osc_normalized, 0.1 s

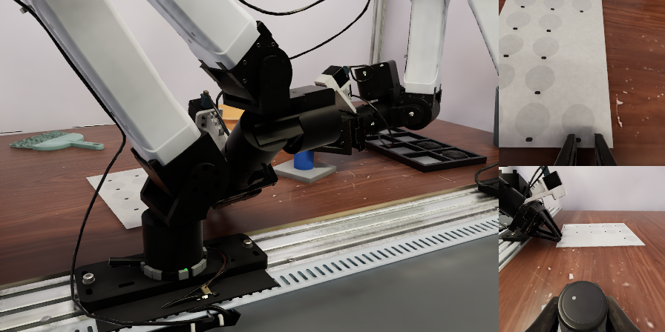R 220 3 56, -7 98 -17, 100 7 -2, 39. L 133 205 21, 74 4 -68, 12 -99 8, 17. Camera -429 419 266, 86 -41 -32, -43 -90 0

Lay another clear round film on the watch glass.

[0.000, 0.000, 0.000, 0.000, 0.000, 0.000, 0.32, 0.000, 0.004, -0.007, 0.021, 0.004, 0.000, 0.64]
